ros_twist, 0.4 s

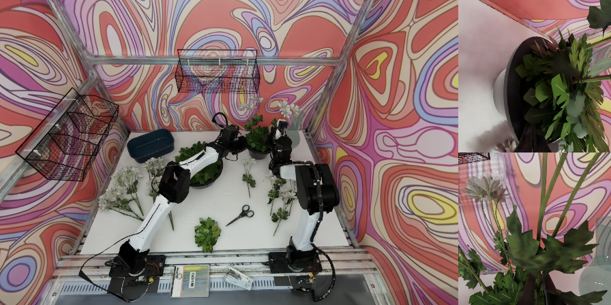R 537 -275 216, 100 -1 3, -1 -99 -10, 5. L 540 -158 101, 52 -70 -49, -14 -63 76, 3. Camera -145 -34 857, 64 -2 -77, -2 -100 1

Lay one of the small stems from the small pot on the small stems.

right_twist: {linear: {x: 0.001, y: -0.003, z: 0.000}, angular: {x: 0.00, y: 0.00, z: 0.00}}
right_gripper: {position: 0.003}
left_twist: {linear: {x: 0.000, y: 0.000, z: 0.000}, angular: {x: 0.00, y: 0.00, z: 0.00}}
left_gripper: {position: 0.002}
